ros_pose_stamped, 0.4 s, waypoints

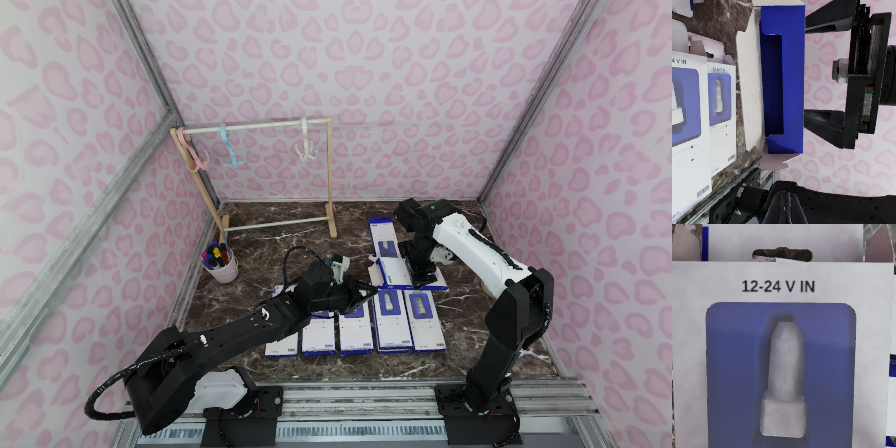R 290 -159 169, -2 1 -100, -99 -15 2, 89. L 213 -33 207, 28 -91 -31, 5 -31 95, 0. Camera -119 65 876, 64 -1 -77, -1 -100 0
right_pose: {position: {x: 0.2899, y: -0.1588, z: 0.1691}, orientation: {x: 0.757, y: -0.653, z: -0.012, w: 0.005}}
right_gripper: {position: 0.0887}
left_pose: {position: {x: 0.2127, y: -0.0329, z: 0.2070}, orientation: {x: 0.804, y: 0.104, z: 0.102, w: 0.576}}
left_gripper: {position: 0.0000}

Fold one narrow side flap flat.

right_pose: {position: {x: 0.2791, y: -0.1386, z: 0.1693}, orientation: {x: 0.780, y: -0.626, z: -0.012, w: 0.006}}
right_gripper: {position: 0.0874}
left_pose: {position: {x: 0.1960, y: -0.0394, z: 0.1982}, orientation: {x: 0.814, y: 0.109, z: 0.071, w: 0.566}}
